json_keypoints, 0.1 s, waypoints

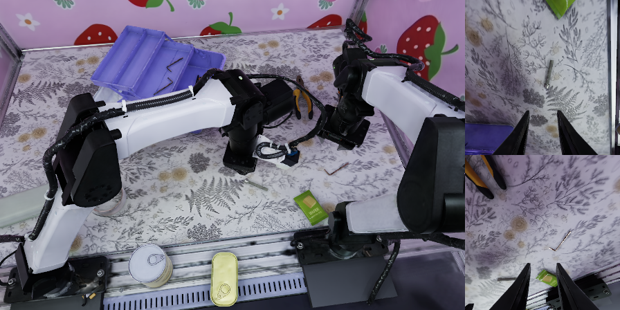R 221 -331 94, 9 -4 -100, -58 -81 -2, 38. L 193 -116 88, 2 -7 -100, -93 37 -4, 39. Camera -132 -45 697, 50 -6 -86, -12 -99 0
{"right": {"points": [210.3, -326.3, 213.6, 237.9, -307.2, 94.8, 204.4, -354.3, 93.5]}, "left": {"points": [191.2, -107.1, 207.4, 165.6, -104.6, 86.5, 220.7, -126.6, 88.9]}}

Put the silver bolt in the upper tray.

{"right": {"points": [195.7, -363.2, 189.1, 220.2, -348.5, 69.0, 170.7, -379.2, 69.2]}, "left": {"points": [176.2, -138.1, 170.2, 150.4, -124.6, 49.9, 203.3, -153.5, 50.4]}}
